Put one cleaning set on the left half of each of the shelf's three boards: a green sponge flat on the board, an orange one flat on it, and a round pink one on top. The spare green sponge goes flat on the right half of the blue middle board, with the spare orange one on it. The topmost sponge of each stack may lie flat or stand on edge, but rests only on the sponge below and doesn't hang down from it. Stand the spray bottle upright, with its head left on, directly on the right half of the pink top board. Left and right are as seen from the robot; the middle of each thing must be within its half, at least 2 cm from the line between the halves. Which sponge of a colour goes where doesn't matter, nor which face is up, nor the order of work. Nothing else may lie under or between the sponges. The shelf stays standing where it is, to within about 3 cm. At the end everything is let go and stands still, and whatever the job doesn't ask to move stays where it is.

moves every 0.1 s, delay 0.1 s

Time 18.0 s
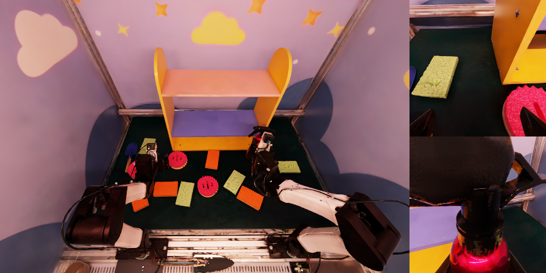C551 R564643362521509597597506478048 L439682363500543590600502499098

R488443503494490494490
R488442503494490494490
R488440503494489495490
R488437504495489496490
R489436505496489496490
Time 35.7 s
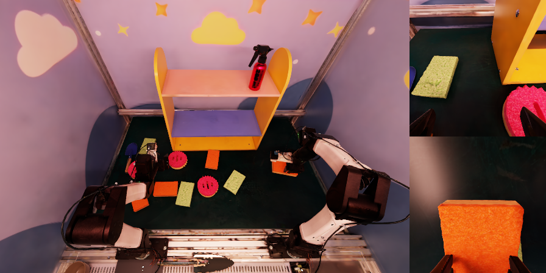C551 R604682345485599508519495598055 L439682363500543590600502499098

R528512512494486501490
R518511505494489501490
R513517501494491502490
R510520499494492502490
R510523500494493502490
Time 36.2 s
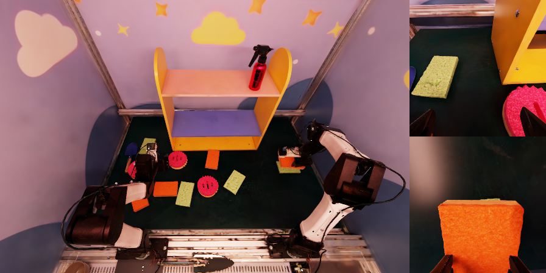C551 R615683353485599506506495600055 L439682363500543590600502499098

R509522500494494501490
R507519500495495501490
R504515499495497501490
R502516496495498501490
R500518495495499501490
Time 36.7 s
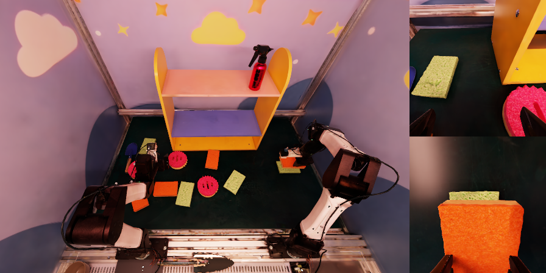C551 R619687355485599504501496600055 L439682363500543590600502499098

R500520494495499501490
R500522494495499501490
R500524493495499501490
R499523491494500501490
R498521490494500502490
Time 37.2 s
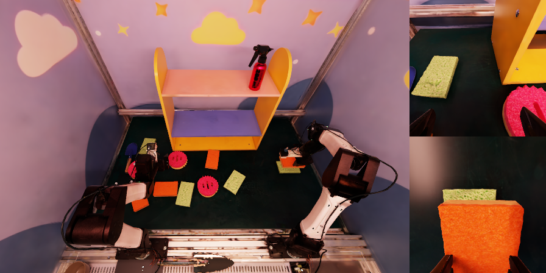C551 R619688357485599506500494600055 L439682363500543590600502499098

R498519489493500502490
R497518489493500502490
R497518488493500502490
R497517489493500502490
R497515489494500501490
